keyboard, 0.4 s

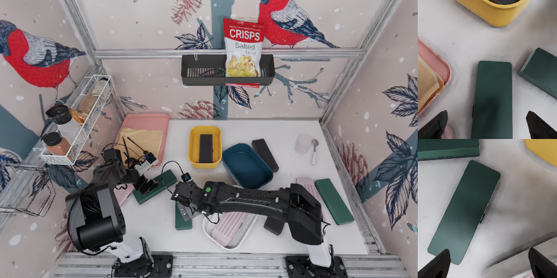R -58 780 322, -19 90 40, 87 -4 50, 92. L -258 793 446, 49 76 43, 62 4 -78, 92. Camera 881, -1 77 64, 100 1 0

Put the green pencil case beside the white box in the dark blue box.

R> a43 f12 w3 e13 j2 L> d1
